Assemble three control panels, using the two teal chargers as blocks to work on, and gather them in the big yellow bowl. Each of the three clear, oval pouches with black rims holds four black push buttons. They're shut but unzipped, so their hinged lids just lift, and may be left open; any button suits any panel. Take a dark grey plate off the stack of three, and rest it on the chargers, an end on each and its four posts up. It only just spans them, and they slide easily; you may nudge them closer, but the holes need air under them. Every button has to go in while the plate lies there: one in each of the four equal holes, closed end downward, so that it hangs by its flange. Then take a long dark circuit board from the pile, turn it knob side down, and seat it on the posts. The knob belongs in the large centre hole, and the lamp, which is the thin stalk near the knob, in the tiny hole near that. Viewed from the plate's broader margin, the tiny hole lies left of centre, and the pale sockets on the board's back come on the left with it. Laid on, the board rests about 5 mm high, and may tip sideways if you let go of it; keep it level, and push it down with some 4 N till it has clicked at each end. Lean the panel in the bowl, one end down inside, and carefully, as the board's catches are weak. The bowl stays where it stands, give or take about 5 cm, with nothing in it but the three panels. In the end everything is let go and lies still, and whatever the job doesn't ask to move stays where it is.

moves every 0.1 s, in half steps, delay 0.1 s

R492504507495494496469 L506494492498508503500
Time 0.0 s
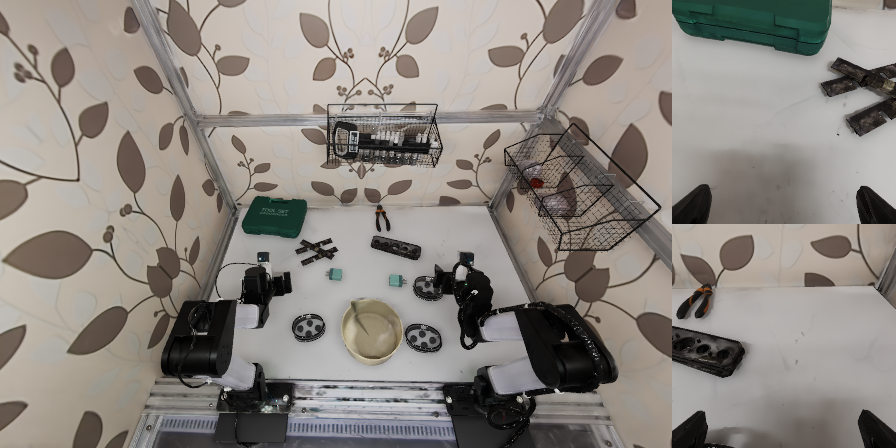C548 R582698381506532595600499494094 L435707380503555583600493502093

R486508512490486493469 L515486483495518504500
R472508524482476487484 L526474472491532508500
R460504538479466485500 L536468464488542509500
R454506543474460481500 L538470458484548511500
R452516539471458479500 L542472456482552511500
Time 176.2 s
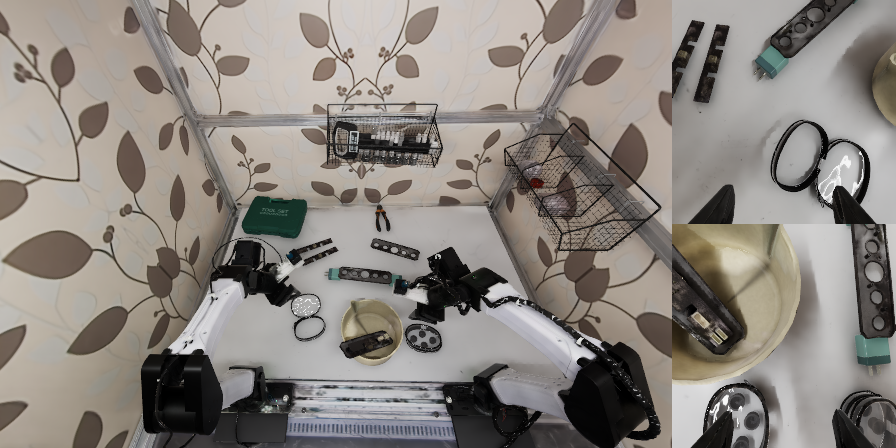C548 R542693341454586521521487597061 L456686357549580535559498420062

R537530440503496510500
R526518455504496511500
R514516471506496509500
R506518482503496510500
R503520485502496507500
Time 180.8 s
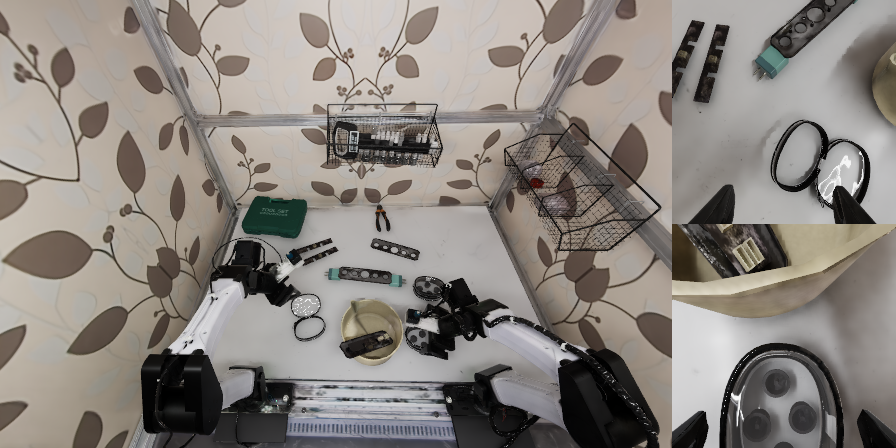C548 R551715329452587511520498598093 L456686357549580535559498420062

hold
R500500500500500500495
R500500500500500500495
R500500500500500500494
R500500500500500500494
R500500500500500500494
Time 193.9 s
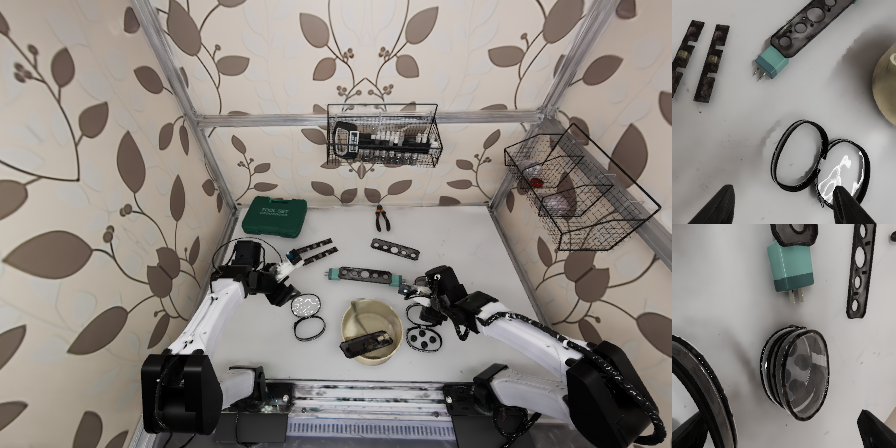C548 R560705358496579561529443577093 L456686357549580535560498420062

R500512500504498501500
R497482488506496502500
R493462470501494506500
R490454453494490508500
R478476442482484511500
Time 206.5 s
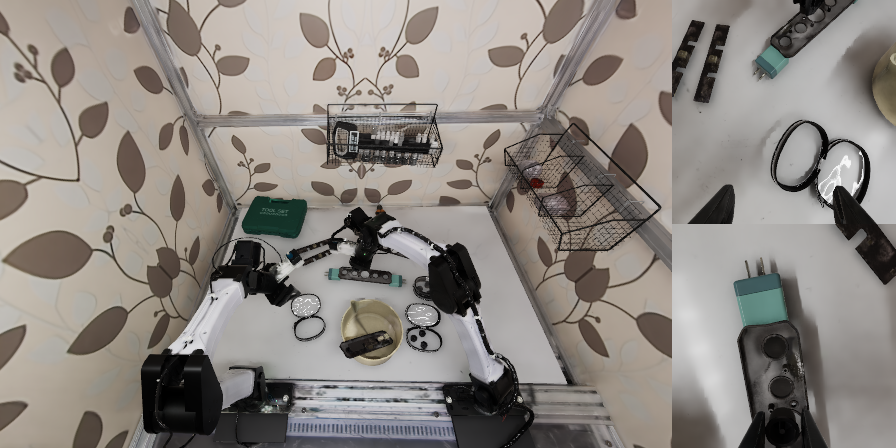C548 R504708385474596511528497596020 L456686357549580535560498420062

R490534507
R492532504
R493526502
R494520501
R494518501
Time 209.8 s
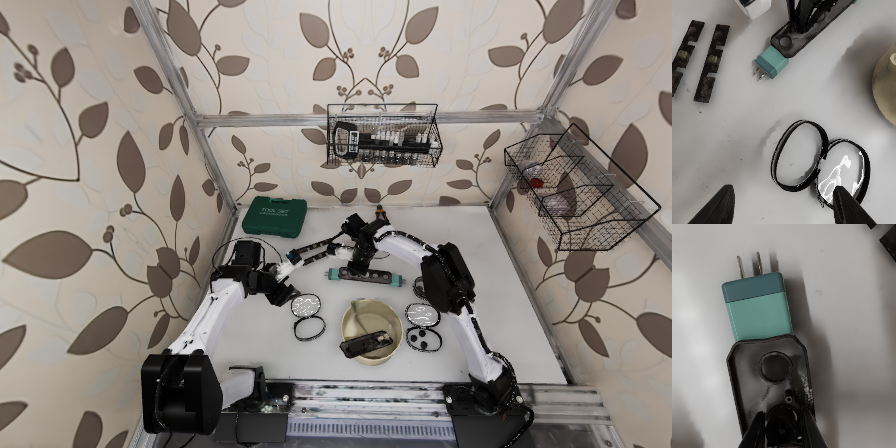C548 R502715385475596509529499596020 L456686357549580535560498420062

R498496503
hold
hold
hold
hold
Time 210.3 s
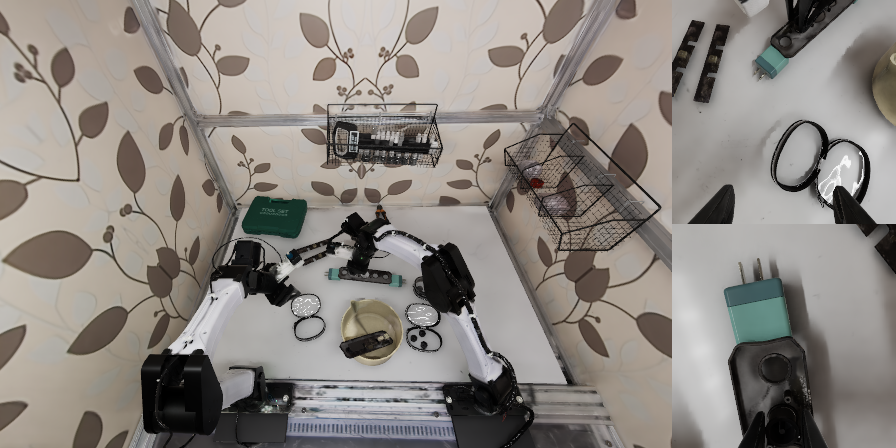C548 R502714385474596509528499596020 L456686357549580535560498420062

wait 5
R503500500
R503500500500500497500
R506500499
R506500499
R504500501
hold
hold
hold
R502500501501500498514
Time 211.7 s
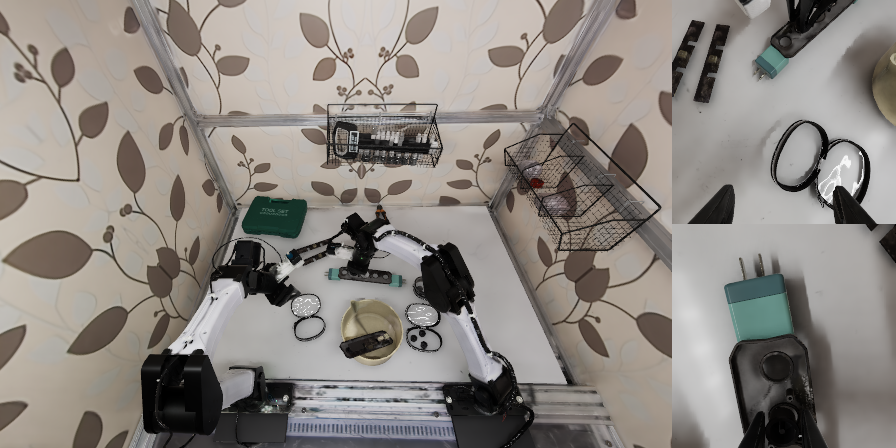C548 R502714385475596508529499596020 L456686357549580535560498420062

R502500501501500498511
R502500501501500498506
hold
hold
hold
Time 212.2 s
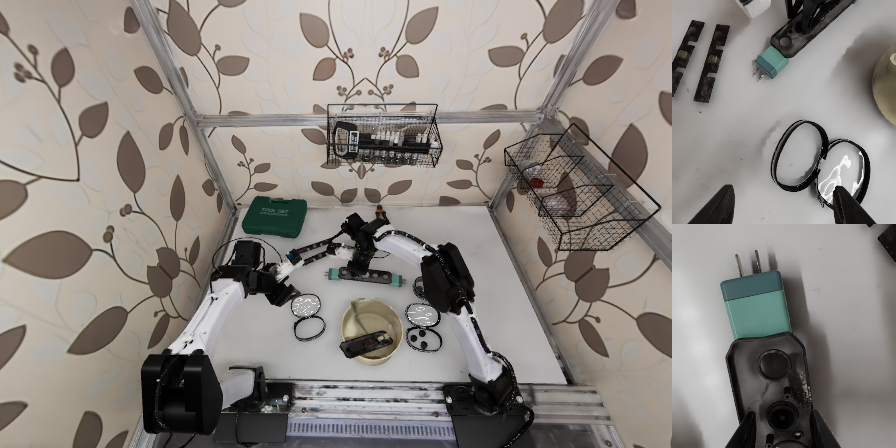C548 R503714385476597509529498596031 L456686357549580535560498420062

R501468498505502504500
R502438497507504508500
R521414475508520509500
R538392456507536510500
R551398441507546510500
R552416444508552513500
R534450461506540509500
R531466461504540508500
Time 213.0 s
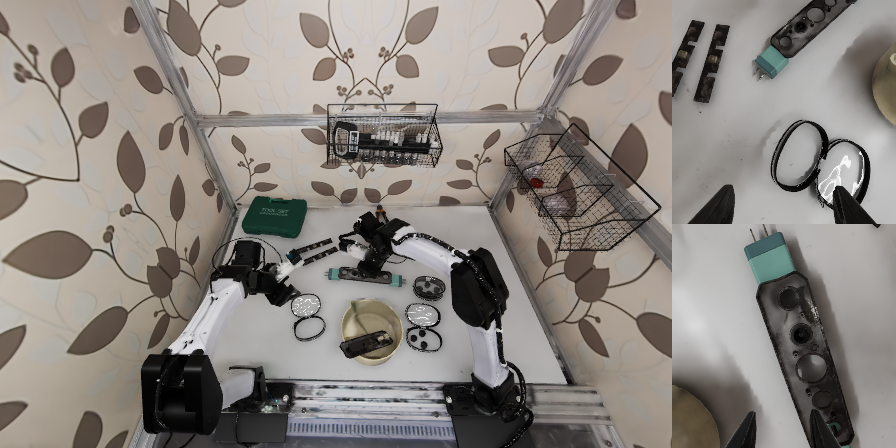C548 R512701374476596514548499588031 L456686357549580535560498420062

R534468458504544508500
R532470459504536508500
R535456459507540510500
R535452459509544512500
R531464461506538509500
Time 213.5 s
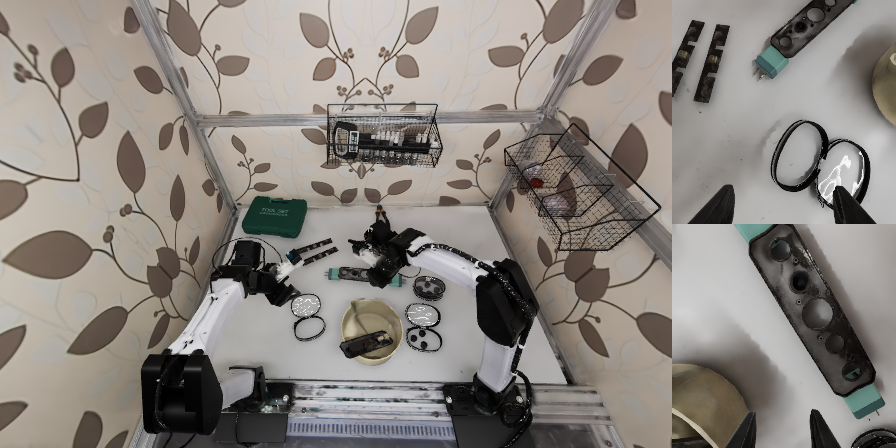C548 R520698365479596518567501574031 L456686357549580535560498420062

R536462457506540509500
R543464452504544508500
R539474457504538505500
R542468454504540505500
R547470450502544507500
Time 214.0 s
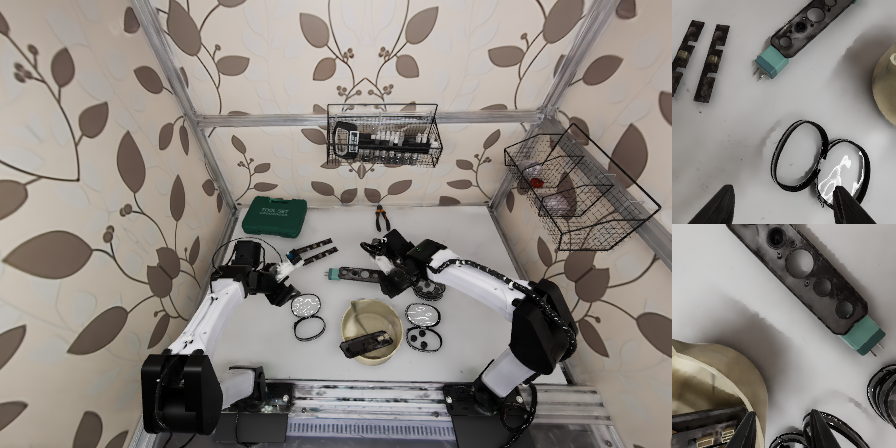C548 R527693356481595524582502557031 L456686357549580535560498420062

R544478453502538504500
R549480447502542504500
R552484444502546504500
R544492453502538504500
R550496452502542504500
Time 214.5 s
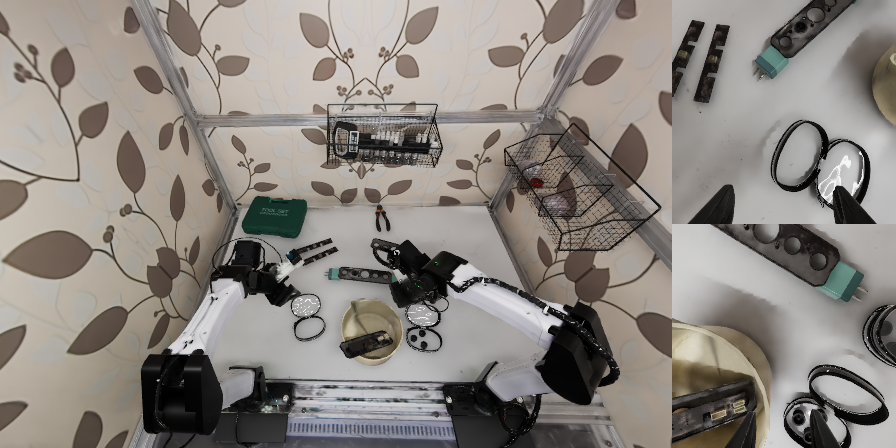C548 R535690346485595527593504536031 L456686357549580535560498420062

R555504449504546505500
R545508456502538504500
R544520458502538504500
R543534462504540505500
R541542461503538502500
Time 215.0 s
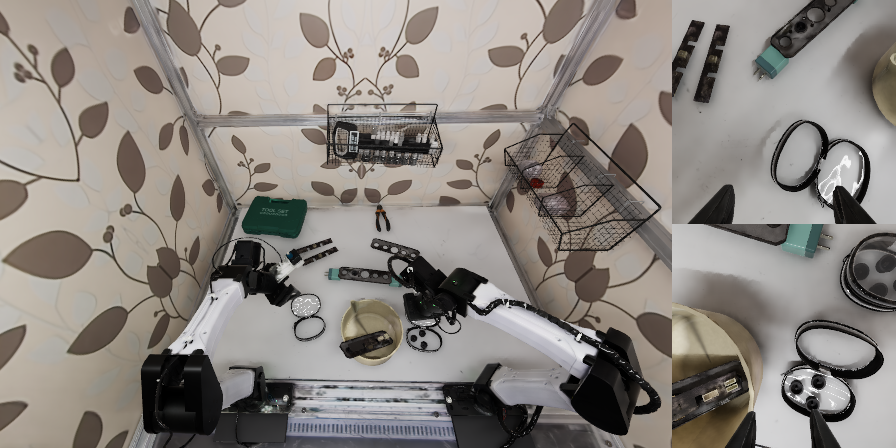C548 R544692337490595529599506514031 L456686357549580535560498420062

R534550471506534505500
R523556482508530506500
R522564487508526506500
R515552493508520506500
R506538502512516507500
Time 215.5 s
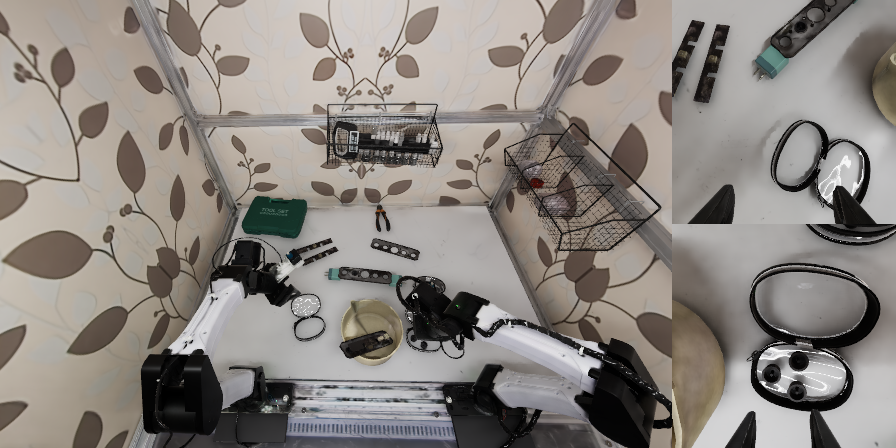C548 R552706328497596526600504496031 L456686357549580535560498420062

R500530507512510507500
R500528507511508506500
R502522507509506504500
R502518507509506504500
R504518505509504502500
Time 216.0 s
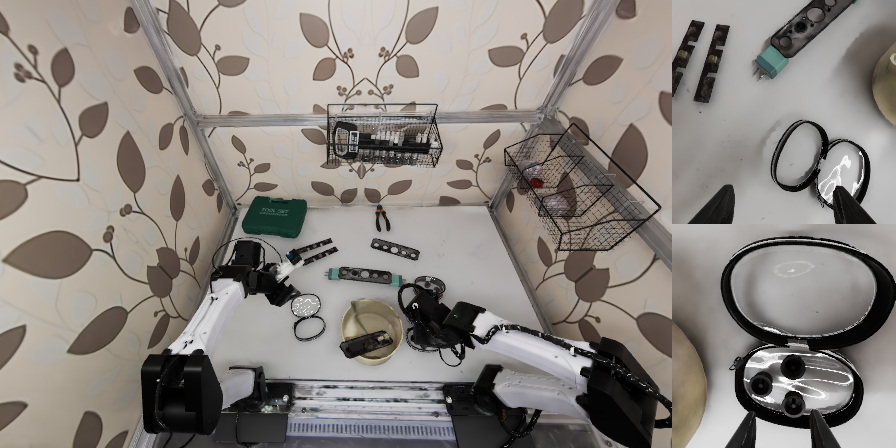C548 R552712328497596528599506492031 L456686357549580535560498420062

R505518504507504500500
R505518504507504500500
R505520504507504500500
R505516504506502499500
R504510505506502499500
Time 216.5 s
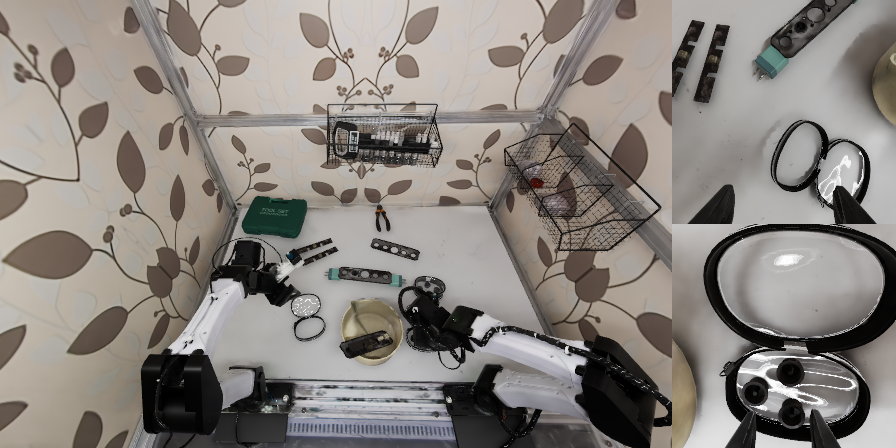C548 R552715327497596528599506491031 L456686357549580535560498420062

R502504507507502500500
R504502505507502500500
R505502504507502500500
R506502502
R503500502
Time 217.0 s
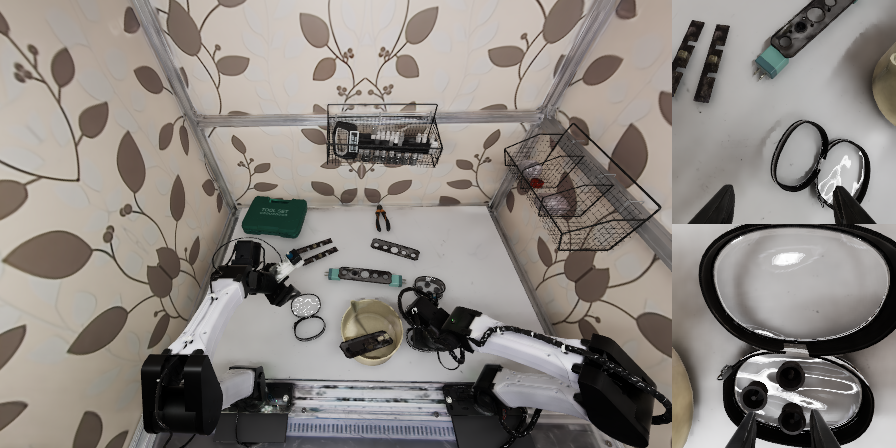C548 R552716328497596529599506490031 L456686357549580535560498420062

R499496504
R499498504
hold
hold
hold
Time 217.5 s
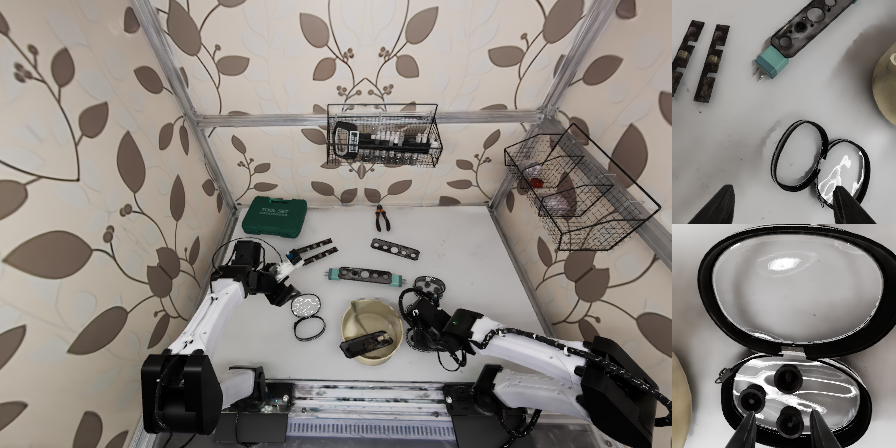C548 R553716328497595532599507490031 L456686357549580535560498420062

hold
R504508495495500496500
R506514492492500494500
R507514490490500493500
R507518488490500490500
R507518488490500490500
R508518486490500490500
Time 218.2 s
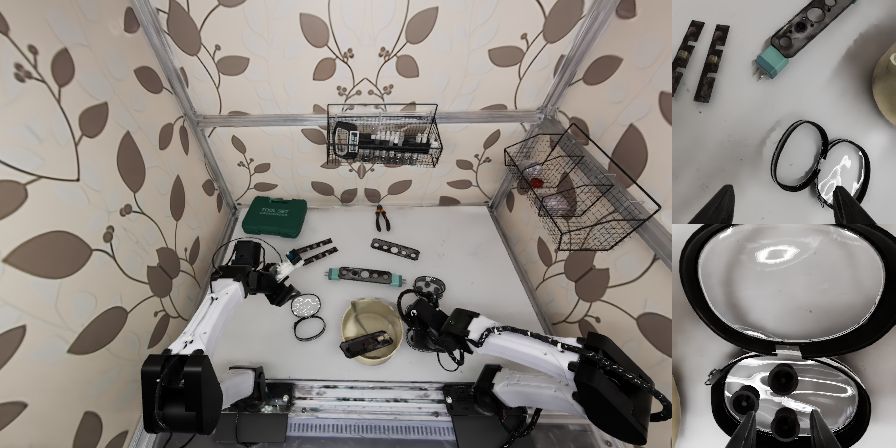C548 R553718327500596529599503490031 L456686357549580535560498420062

R507518488490500490500
R506514489492500491500
R506510492492500494500
R504504495495500496500
R502502497
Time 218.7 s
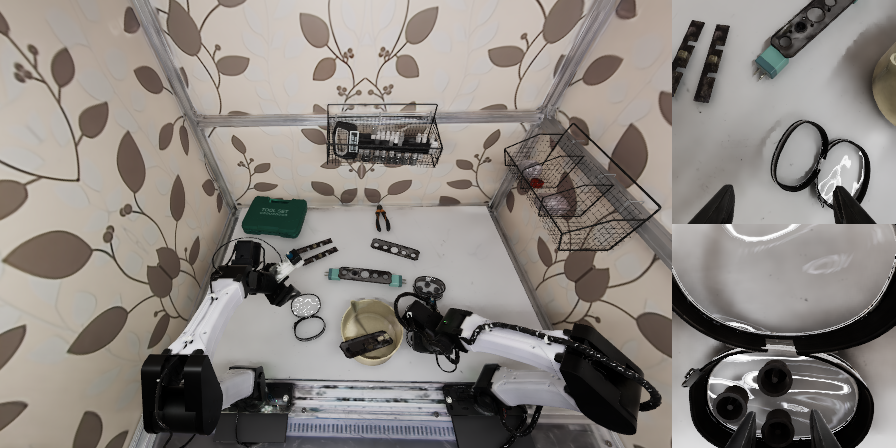C548 R554720326504597525599499490031 L456686357549580535560498420062

hold
R501502498497500498495
R500502497497500498495
R500500497498500499494
R498498499499500502494
R497496500499500502494
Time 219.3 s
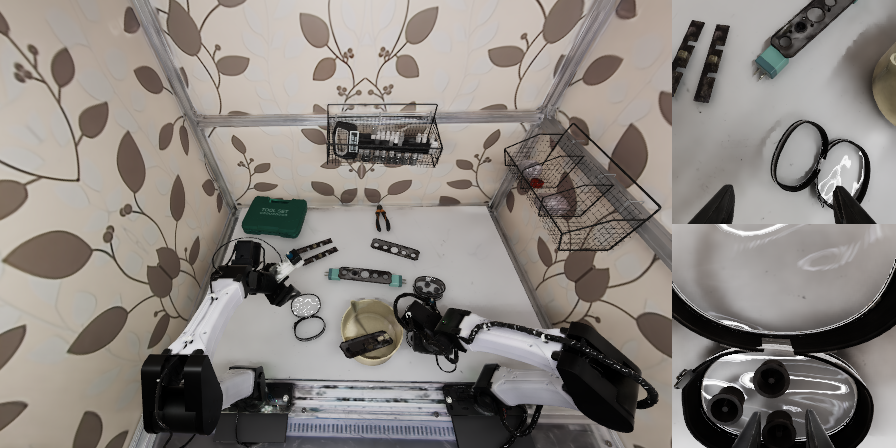C548 R555721325505597524599497490024 L456686357549580535560498420062

R497496500499500502494
R497496500499500502494
R497498500499500502494
R497500500499500502495
R497500498499498502507
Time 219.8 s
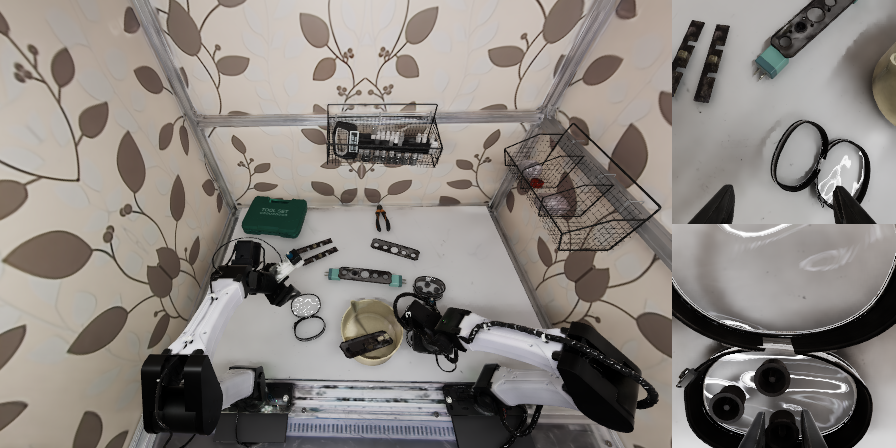C548 R554721325505597524599497490020 L456686357549580535560498420062

R491486506507500508500
R483472513512500514500
R477442521519500521500
R475420527522498524500
R478394523515494516500
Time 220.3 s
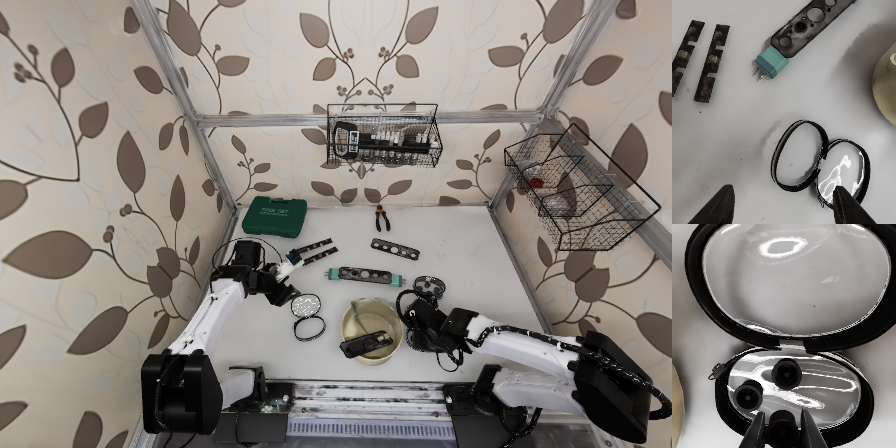C548 R552715327497595530599506490020 L456686357549580535560498420062

R484382518506490505500
R481376523501482496500
R478382526499476492500
R467412538499462487500
R456438547501454486500
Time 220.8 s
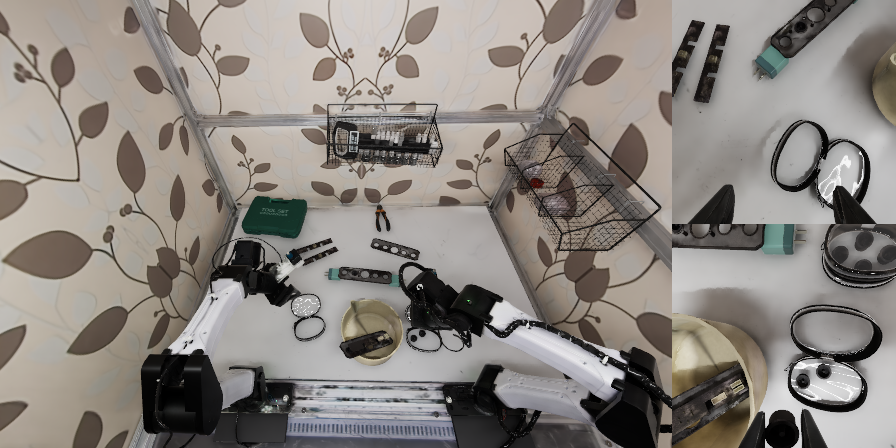C548 R544688335487592538599515499020 L456686357549580535560498420062

R449466552501448486500
R444476556503448490500
R455484544505456494500
R451488546506456495500
R444488553508454496500
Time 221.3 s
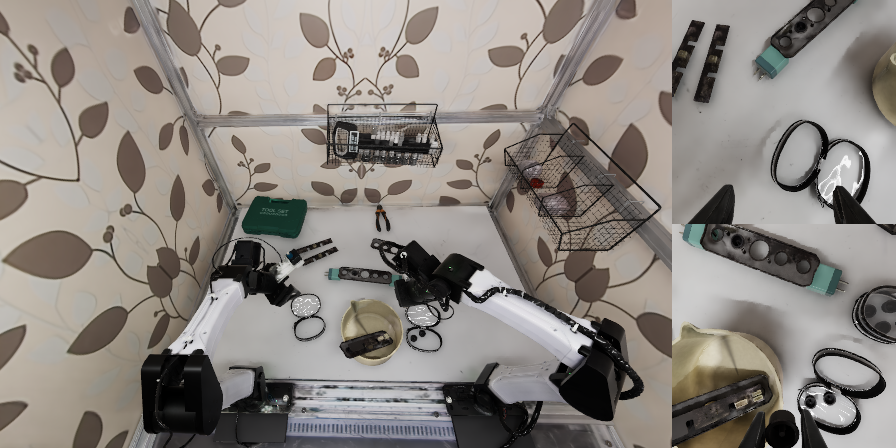C548 R534680345484593534596508525020 L456686357549580535560498420062

R450490550508462499500
R446492557508460499500
R442492559510456500500
R446492552510462500500
R445496554510460500500
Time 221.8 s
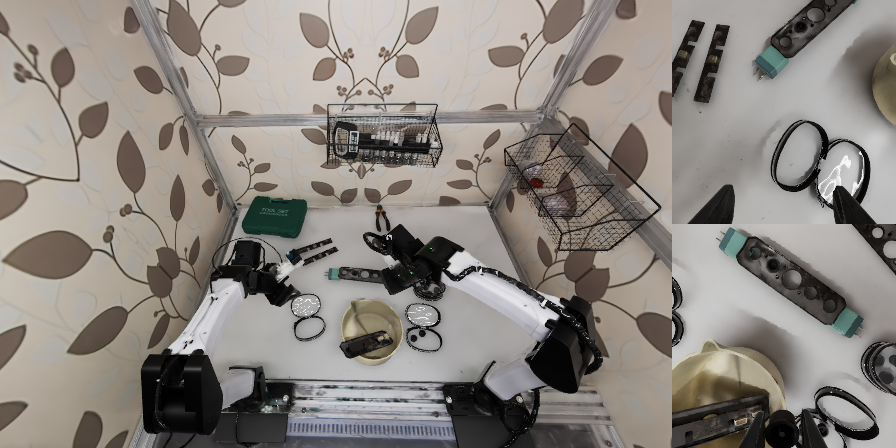C548 R525679355479592532588503547020 L456686357549580535560498420062

R441494556508456499500
R449494552508464499500
R446500552508460499500
R445504551507456498500
R453502547506462499500
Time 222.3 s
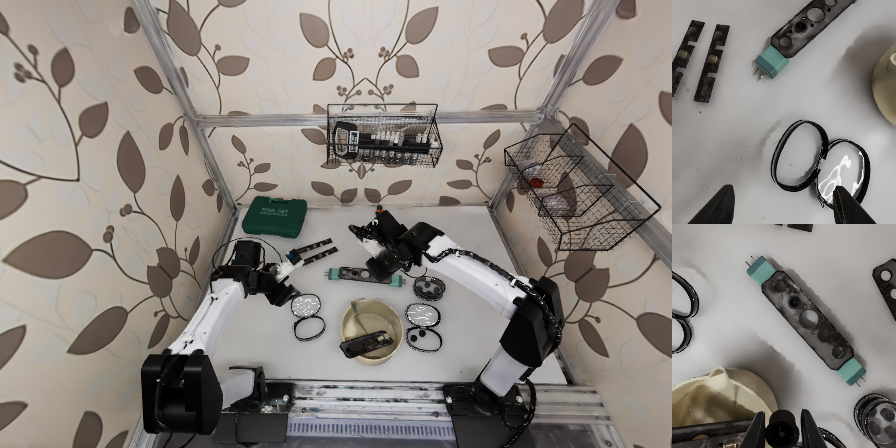C548 R516678364474591531575499566020 L456686357549580535560498420062

R450510550505460496500
R449516549504456495500
R454514543502462497500
R454530543501462496500
R456540540499460494500
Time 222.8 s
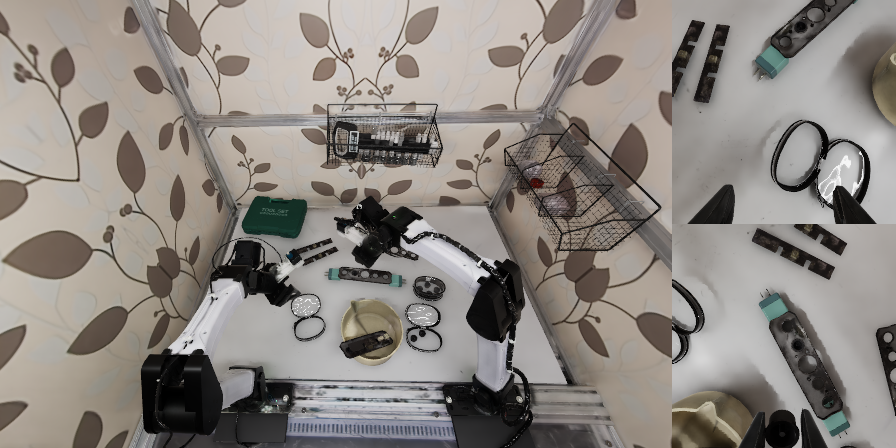C548 R505679375469591527557495582020 L456686357549580535560498420062

R456538540499464494500
R460556538498466493500
R466568532496468492500
R464578536495468494500
R469590529493472492500
